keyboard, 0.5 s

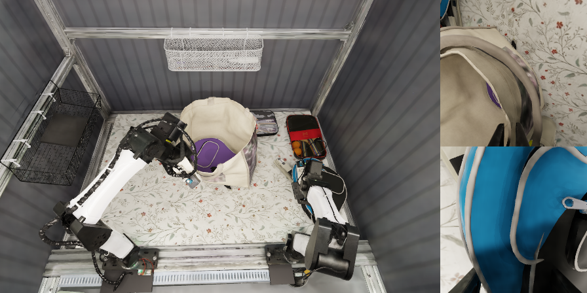R 374 913 416, 27 89 38, 95 -31 6, 63. L -94 683 401, 41 88 23, -73 47 -49, 9. Camera 970, 1 82 57, 100 -1 0

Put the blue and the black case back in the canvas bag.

R> a4 w1 k1 q5 l6 x9 L> x9
